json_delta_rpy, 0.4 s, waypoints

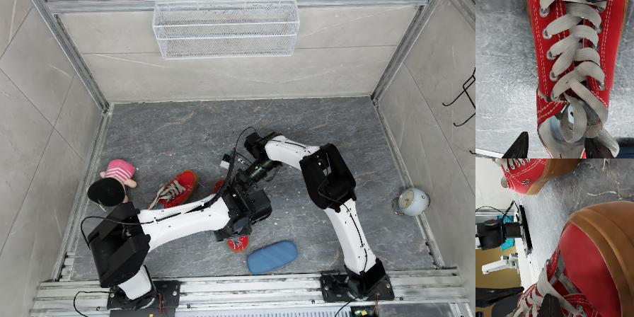R 281 52 58, -53 74 -41, 31 -28 -91, 1. L 162 56 74, 15 8 -99, 20 -98 -5, 51. Camera -102 36 900, 53 -1 -85, -3 -100 -1

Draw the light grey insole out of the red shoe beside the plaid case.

{"right": {"position": {"x": 2.4, "y": -9.1, "z": -28.7}, "rotation": {"roll": -4.3, "pitch": -2.6, "yaw": 0.8}, "grip": 0.02}, "left": {"position": {"x": 1.1, "y": -12.0, "z": -28.6}, "rotation": {"roll": -2.3, "pitch": 0.6, "yaw": -0.3}, "grip": 0.57}}
